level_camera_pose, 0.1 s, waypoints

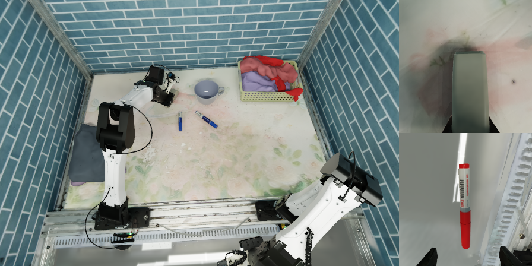R 148 777 -49, -7 100 -2, -22 1 98, 61. L -163 841 619, 21 88 43, 89 0 -45, 28. Camera 868, -1 89 46, 100 1 0
R537694238493600498478501598061 L459710405521588543589500455028

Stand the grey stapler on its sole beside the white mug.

R537694238493600498478500598062 L458711405521588542589500454000
